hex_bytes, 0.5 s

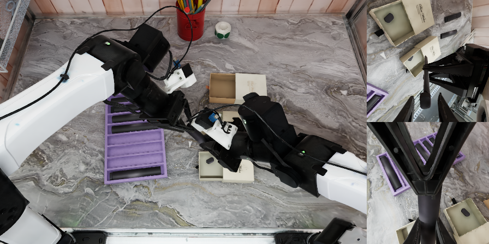R 48 574 201, -67 67 31, 42 1 91, 20. L -1 528 221, 63 74 -25, 67 -67 -31, 32. Camera 693, -1 92 40, 100 1 0

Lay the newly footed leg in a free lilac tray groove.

81079F86884775B798FFF7897095A98C07B588AA6C
